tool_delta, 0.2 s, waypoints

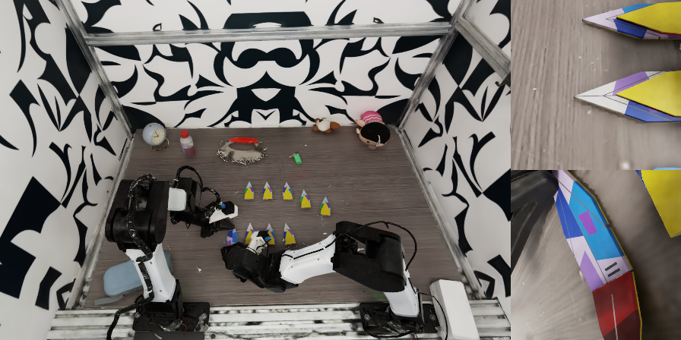R -93 858 321, -57 63 53, 46 78 -42, 34. L -92 866 418, 78 63 1, 1 0 -100, 2. Camera 882, -1 80 60, 100 1 0

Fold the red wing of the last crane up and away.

R506486492499499500499 L493503501500496498499
